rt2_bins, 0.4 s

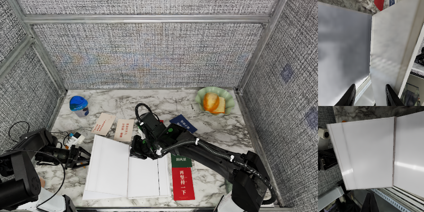R 199 55 195, 1 66 -75, -6 -75 -66, 0. L 202 243 133, 6 -86 -51, 7 -51 86, 44. Camera -124 -53 888, 64 0 -77, 0 -100 0

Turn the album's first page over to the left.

0 130 78 122 102 128 109 255 127 139 104 128 127 128 133
